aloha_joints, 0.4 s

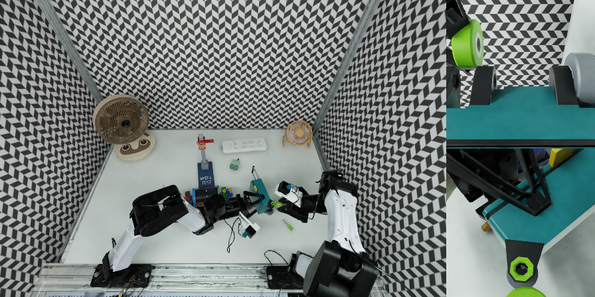R joints -25 68 50 -74 -46 -93, 202 -261 163, 26 66 -71, 93 -37 0, 29. L joints -60 130 55 74 14 91, 236 -192 121, 27 -96 0, 0 0 -100, 81. Camera -114 -60 871, 64 1 -77, 1 -100 -1
[-1.055, 2.266, 0.959, 1.293, 0.242, 1.583, 0.88, -0.429, 1.182, 0.871, -1.293, -0.801, -1.630, 0.31]

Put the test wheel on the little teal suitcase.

[-1.051, 2.263, 0.957, 1.293, 0.242, 1.582, 0.74, -0.408, 1.155, 0.851, -1.260, -0.806, -1.561, 0.17]
